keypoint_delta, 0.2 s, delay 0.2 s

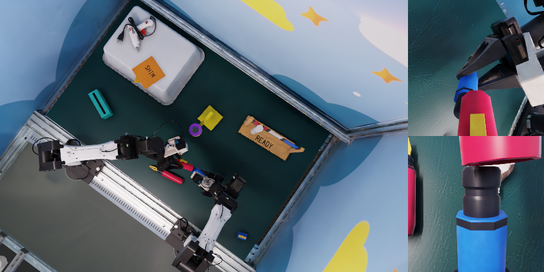R -9 1371 -63, -57 64 52, 57 -14 81, 26. L -95 1283 -18, 75 56 -36, 8 -62 -78, 27. Camera 1471, 0 100 7, 100 0 0

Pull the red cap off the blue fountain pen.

R507503497509489523479496481 L486495505495518518499485476
